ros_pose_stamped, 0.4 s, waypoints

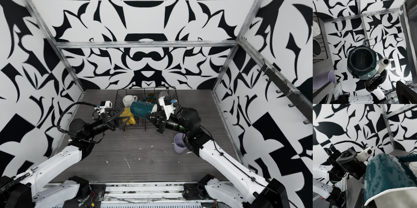R 256 -25 332, 34 94 0, 86 -31 -41, 6. L 282 87 305, 41 -90 17, -21 8 97, 95. Camera -52 -56 802, 62 -1 -78, -1 -100 1
right_pose: {position: {x: 0.2564, y: -0.0245, z: 0.3318}, orientation: {x: -0.653, y: -0.275, z: -0.478, w: 0.519}}
right_gripper: {position: 0.0062}
left_pose: {position: {x: 0.2817, y: 0.0865, z: 0.3052}, orientation: {x: 0.639, y: 0.087, z: 0.223, w: 0.731}}
left_gripper: {position: 0.0948}

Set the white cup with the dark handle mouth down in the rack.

right_pose: {position: {x: 0.2563, y: -0.0245, z: 0.3322}, orientation: {x: -0.655, y: -0.275, z: -0.476, w: 0.518}}
right_gripper: {position: 0.0000}
left_pose: {position: {x: 0.2837, y: 0.0657, z: 0.3019}, orientation: {x: 0.628, y: 0.096, z: 0.222, w: 0.739}}
left_gripper: {position: 0.0952}
